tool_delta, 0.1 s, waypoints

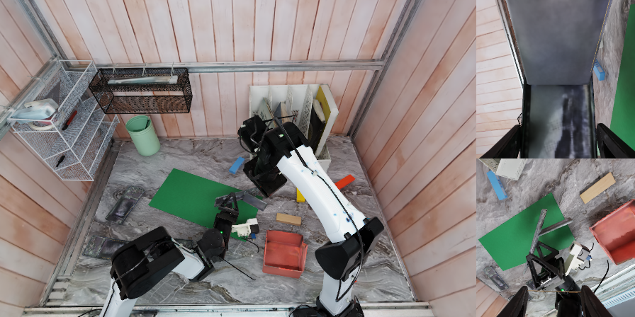R 48 613 397, -10 98 20, 62 22 -76, 51. L -45 766 433, 24 -4 97, -20 98 8, 75. Camera 889, -2 78 63, 100 2 0

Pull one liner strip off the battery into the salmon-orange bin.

R498497514497499499490 L496464500512500490483
